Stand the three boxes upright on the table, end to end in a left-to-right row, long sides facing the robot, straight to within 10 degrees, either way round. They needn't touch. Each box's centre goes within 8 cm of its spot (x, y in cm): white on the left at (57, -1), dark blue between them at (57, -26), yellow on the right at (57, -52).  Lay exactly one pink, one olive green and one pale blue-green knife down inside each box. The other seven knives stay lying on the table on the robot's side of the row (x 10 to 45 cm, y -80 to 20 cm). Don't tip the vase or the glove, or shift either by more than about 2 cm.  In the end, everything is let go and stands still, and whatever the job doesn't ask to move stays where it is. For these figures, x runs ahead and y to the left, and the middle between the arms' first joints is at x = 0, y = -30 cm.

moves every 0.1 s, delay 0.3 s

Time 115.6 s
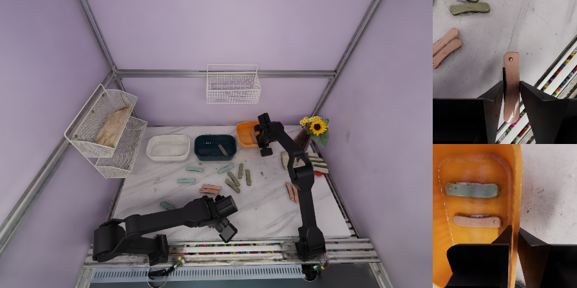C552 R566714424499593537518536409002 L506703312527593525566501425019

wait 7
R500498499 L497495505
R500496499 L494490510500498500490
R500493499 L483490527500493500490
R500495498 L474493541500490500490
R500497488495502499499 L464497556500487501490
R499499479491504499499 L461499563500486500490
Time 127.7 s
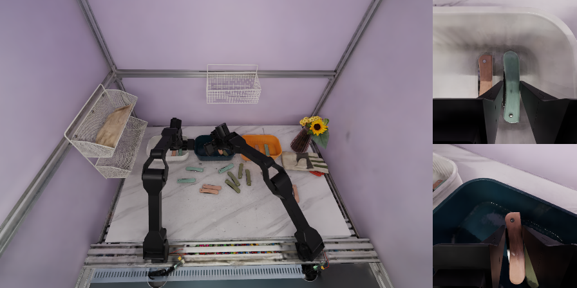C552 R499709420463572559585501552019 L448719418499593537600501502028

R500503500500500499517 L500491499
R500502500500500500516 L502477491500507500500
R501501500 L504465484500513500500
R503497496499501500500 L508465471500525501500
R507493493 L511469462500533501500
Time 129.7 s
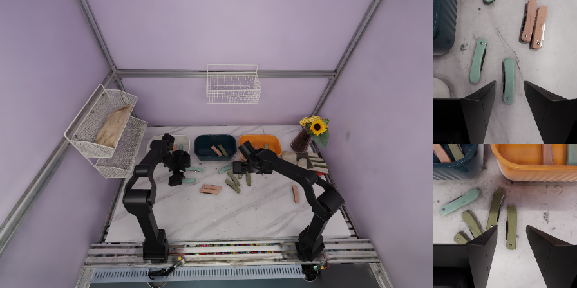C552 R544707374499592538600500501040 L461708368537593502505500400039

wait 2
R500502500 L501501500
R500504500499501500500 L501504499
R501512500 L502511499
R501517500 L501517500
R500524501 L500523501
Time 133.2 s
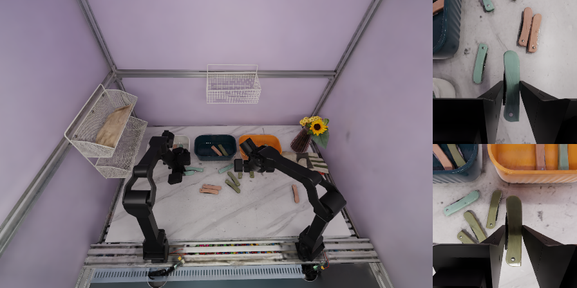C552 R545701375500593538600500500019 L462703367537593502505500400019

R510497568503500501490 L514492524499478498490
R510499568503500500490 L520494535499468497490
R510500563502501500490 L523497542500464496490
R506509545 L523499545500460495490
R505518531 L523498545501460495490
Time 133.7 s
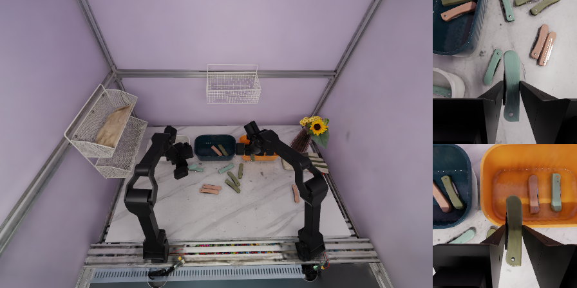C552 R549700401500591541600501499019 L466699375537592510528500404019

R501529514498500500490 L523499545501460495490
R500534506497500500490 L523498545501460495490
R500534501497500499490 L523502544501460496490
R500530501 L522506544501461497490
R500517501 L519517537499467499490
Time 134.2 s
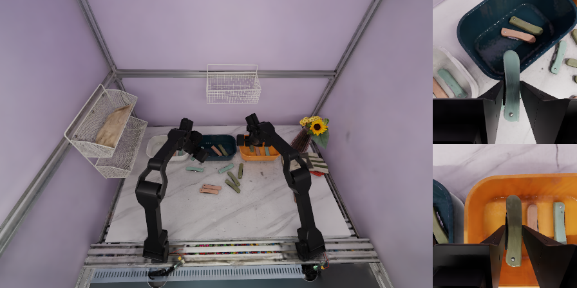C552 R552709418500592540600501498019 L477699398526590535582498443019

R500510500499500500490 L515524530497473500490
R500504500499500500517 L509531518495483502490
R499502500499500500517 L505535510495490502490
R499500500500500500516 L501532504495497502490
L500528501495499501490
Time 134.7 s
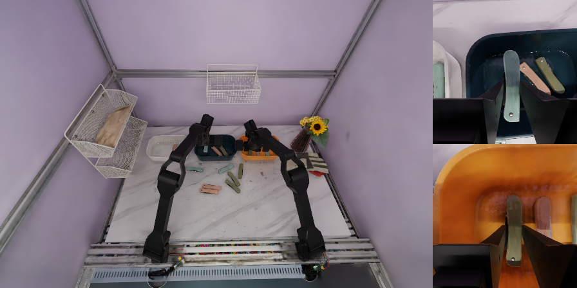C552 R552719418501593538600500498020 L487707416504590543600498496019

R500496500 L500517501
R501492499 L499510500
R505479491502500501500 L500505500499500501516
R511468483503501501500 L500503500500500501516
R522460467504503501509 L500501500500500500515
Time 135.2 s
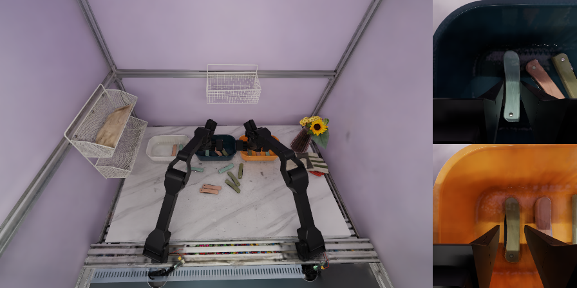C552 R551718418501593538600500498035 L487720417500593537600500501019

R531460454503505501509
R539472444501506500511 L500495500
R541481441500506500506 L500491499501500500500
R541494438499506500512 L508478493503501499500
R541501438498507500507 L516468488505502498500
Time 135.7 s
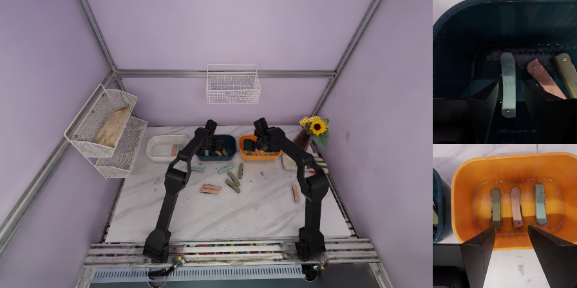C552 R563700400502591542600502492046 L488720417499593537600500501033

R542504438498507499512 L533463477505504497500
R542503439498506499506 L543465468504505498500
R543503438498506500511 L554478460502507498505
R542502439498506500506 L558489457501507499505
R541504438498506500512 L560500456499507500505
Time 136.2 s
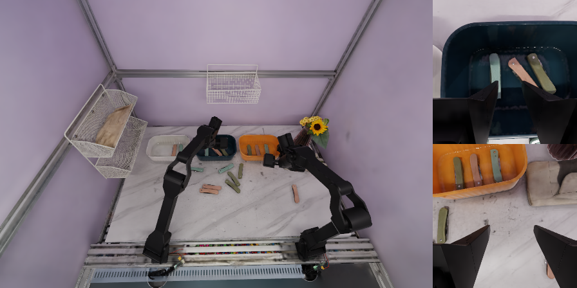C552 R583698373507591540598501481064 L496706412503590543600498497033

R542505439498506499507 L559504457498507500500
R536512447498505500509 L552511462497507501500
R531518454498504500500 L542519469496505503500
R519515471 L526517481496503503500
R511510484499502500500 L516511489498502501500
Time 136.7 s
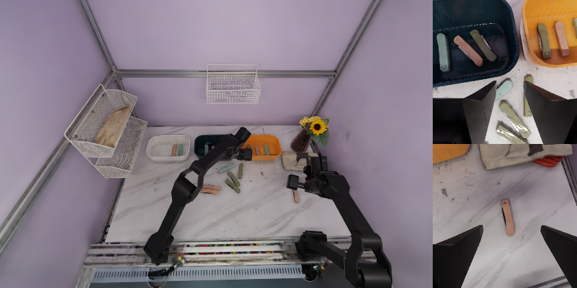C552 R606699340512593536595500470082 L529703389510590541599497483037

R504504494 L506504496
R501501498 L502503499
L500502499
hold
hold
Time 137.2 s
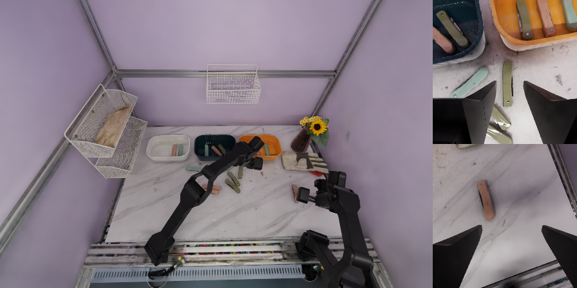C552 R612703332512593535594500467085 L536708384509592538598499480037

hold
hold
L500502500
L499504500
L499510500499500501500
L499515501
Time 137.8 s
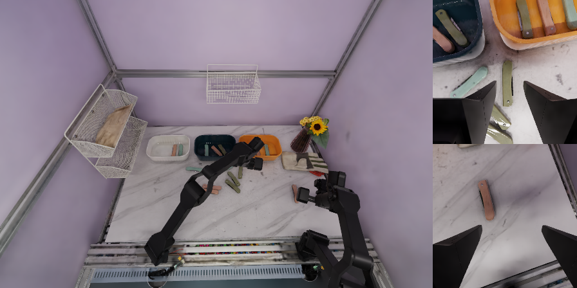C552 R612703332512593535594500467085 L536709384508592538598499480037

L499522502
L501527501499500501500
L500525501
L500521500
L500512501499500501500
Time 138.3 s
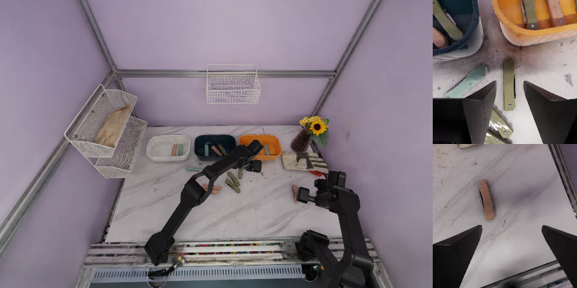C552 R612703332512593535594500467085 L536715384508592537598500480037

L499507501
L500502500500500500462
L501501500500500500462
L500501501500500500476
L500501500500501500482
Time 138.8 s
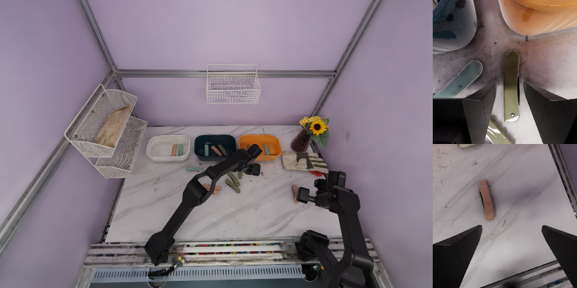C552 R612703332512593535595500467085 L536723384506593536598501480024

L500496500500500499482
L500492499500500499482
L500477499501500499490
L499465500502500498490
L499458500503500498490
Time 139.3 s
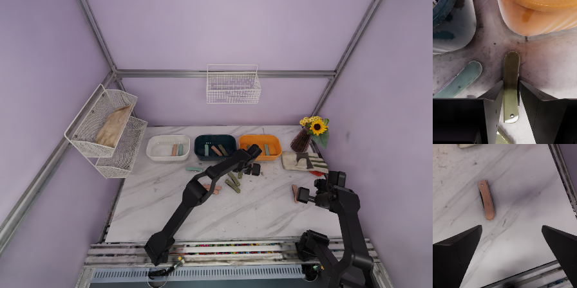C552 R612703332512593535595500467085 L536722384507593536598501480019

L499458501503500498490
L500471500
L499483500
L500494501
L500497500
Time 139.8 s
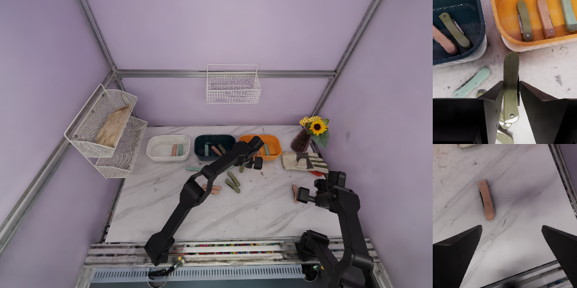C552 R612703332512593535594500467085 L536705384509592539598499480019

hold
hold
hold
hold
hold
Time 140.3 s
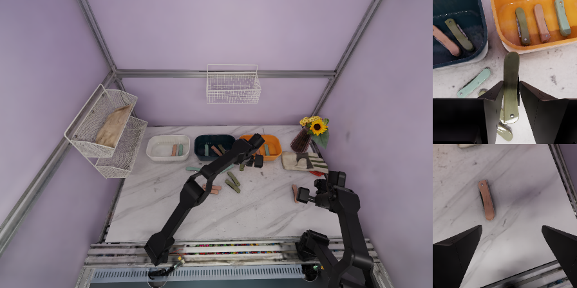C552 R612703332512593535594500467085 L536703384509592539598499480019

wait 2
L496496501501500499490
L490493503502499498490
L471495511502498499490
L456499516500497500490
L439502522499496501490
L431501525499496501490
L427501526499495501490
L427499526500495502490
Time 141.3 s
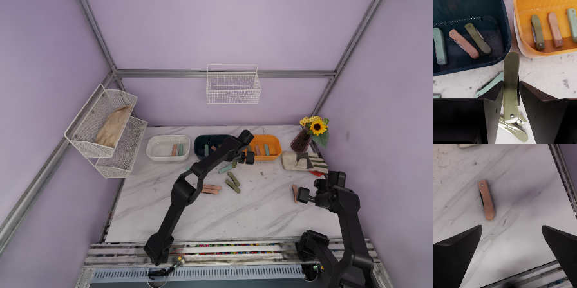C552 R612703332512593535594500467085 L520701389509591540599497484019

L428500525499496502490
L427499526499496501490
L427499526499495501490
L426500525499495502490
L427501526499496502490
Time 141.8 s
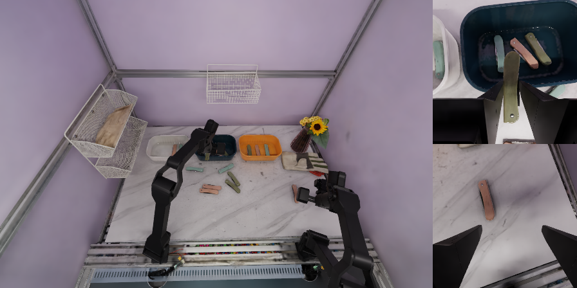C552 R612703332512593535594500467085 L486701400504592539600499491019

L427501526499496501490
L431508523499496501490
L436515521500496501490
L451528514
L465534509
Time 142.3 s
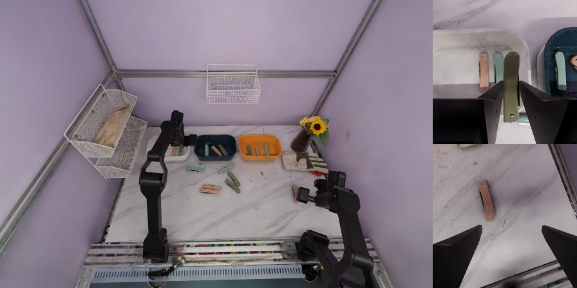C552 R612703332512593535594500467085 L446702413500593537600500500019

L478534505
L484530503
L491520501
L496511501
L499503501500500500517
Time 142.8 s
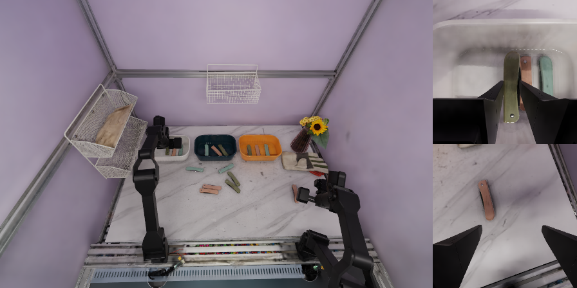C552 R612703332512593535594500467085 L429717417499593537600500502019

L498503500499499500517
L499500500500499501516
hold
L502496499
L502492499
